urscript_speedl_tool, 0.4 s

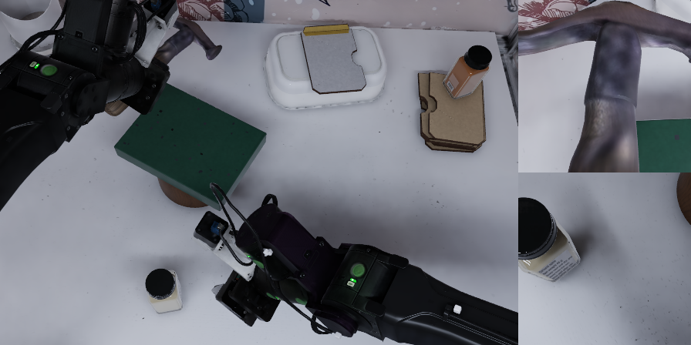R -7 689 198, -53 79 29, 48 0 88, 68. L -135 585 465, 20 71 68, 85 22 -48, 31. Camera 833, 4 89 45, 100 -4 0

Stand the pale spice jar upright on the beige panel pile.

speedl(in_tool([0.012, -0.055, 0.016, 0.08, -0.01, -0.09]), a=5) # right
rq_move(48) # right
speedl(in_tool([0.000, 0.000, 0.000, 0.00, 0.00, 0.00]), a=5) # left
rq_move(253) # left
